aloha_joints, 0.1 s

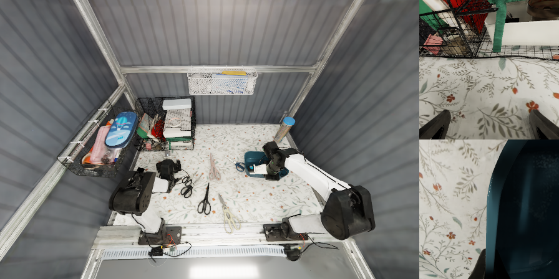R joints 11 84 59 -60 4 -71, 257 -262 84, 8 -4 -100, 99 -14 9, 4. L joints -5 100 25 45 -20 0, 391 322 33, 84 26 -47, 21 -96 -17, 90. Camera -51 59 798, 63 -1 -77, -2 -100 -1
[-0.093, 1.738, 0.428, 0.793, -0.353, 0.004, 1.00, 0.189, 1.473, 1.038, -1.052, 0.068, -1.237, 0.05]

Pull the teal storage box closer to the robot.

[-0.093, 1.738, 0.428, 0.793, -0.353, 0.004, 1.00, 0.254, 1.236, 0.869, -1.046, 0.019, -1.575, 0.00]
